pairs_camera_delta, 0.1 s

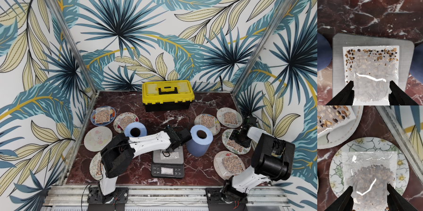R 502 227 924, 18 41 89, 81 45 -37, 59. L 58 244 843, -3 35 94, 100 -7 6, 59. Camera 880, 1 -62 -78

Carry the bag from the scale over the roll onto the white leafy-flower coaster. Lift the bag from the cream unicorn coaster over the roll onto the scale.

R: position x=+2 y=-6 z=+3 rotation rx=+1.6 ry=+0.0 rz=+0.0 grip=-14 | L: position x=-3 y=-2 z=+2 rotation rx=+1.4 ry=-1.7 rz=+0.2 grip=-14
